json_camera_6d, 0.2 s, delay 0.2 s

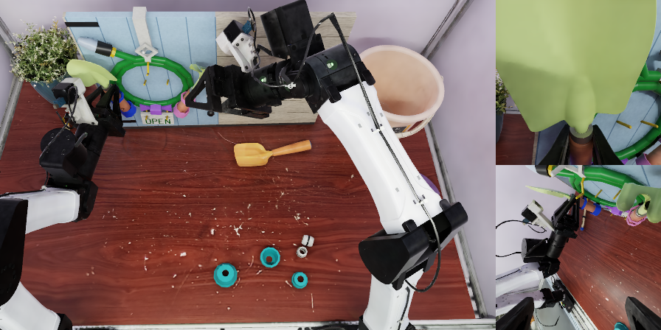R -63 -105 648, -81 16 56, 57 -2 82, 87. L -289 -154 784, 19 -91 38, 96 9 -27, 21. Camera 861, 5 -44 -90
{"right": {"position": [-0.063, -0.105, 0.648], "rotation": [-0.137, -0.988, 0.076, 0.570, -0.016, 0.822], "gripper": 0.087}, "left": {"position": [-0.289, -0.154, 0.784], "rotation": [-0.207, -0.414, -0.887, 0.960, 0.090, -0.266], "gripper": 0.021}}

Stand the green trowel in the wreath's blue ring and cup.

{"right": {"position": [-0.063, -0.106, 0.648], "rotation": [-0.136, -0.988, 0.077, 0.570, -0.014, 0.822], "gripper": 0.087}, "left": {"position": [-0.287, -0.150, 0.791], "rotation": [-0.208, -0.408, -0.889, 0.960, 0.088, -0.265], "gripper": 0.000}}
